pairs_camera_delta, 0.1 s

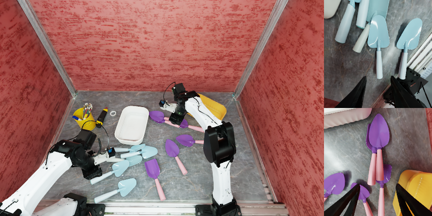R 79 50 964, -15 38 91, 42 -81 41, 71. L -293 282 786, 14 58 80, 49 67 -56, 49. Camera 892, 1 -63 -78

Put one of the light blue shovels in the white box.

R: position x=-20 y=+10 z=+23 rotation rx=+3.8 ry=+1.0 rz=+0.0 grip=+1 | L: position x=+8 y=+30 z=+35 rotation rx=+0.9 ry=-0.5 rz=-1.4 grip=-1
